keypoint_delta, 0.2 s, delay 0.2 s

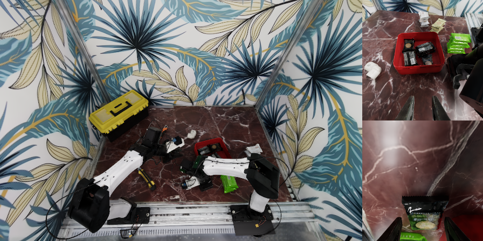R 144 866 257, 23 97 4, -29 3 96, 55. L 8 721 360, 83 54 15, 19 -1 -98, 22. Camera 895, 2 78 62, 100 -2 0

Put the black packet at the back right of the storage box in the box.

R502510501494501493494501502 L500500500501500495499500504
